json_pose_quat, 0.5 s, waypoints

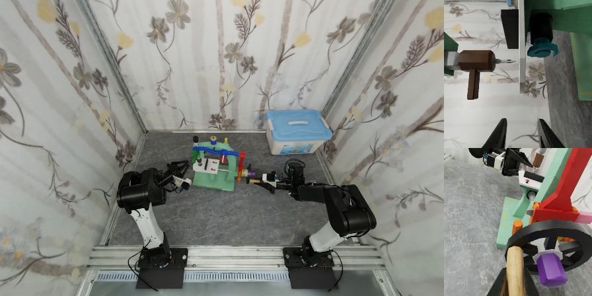R 302 -112 112, 23 94 -25, 94 -15 30, 16. L 393 241 127, 67 -74 -1, -1 1 -100, 32. Camera -126 60 897, 63 0 -78, 0 -100 0
{"right": {"position": [0.302, -0.112, 0.112], "rotation": [0.297, -0.538, -0.581, -0.534], "gripper": 0.016}, "left": {"position": [0.393, 0.241, 0.127], "rotation": [0.252, -0.254, 0.665, -0.655], "gripper": 0.032}}

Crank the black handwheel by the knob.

{"right": {"position": [0.335, -0.117, 0.152], "rotation": [0.314, -0.543, -0.576, -0.525], "gripper": 0.001}}
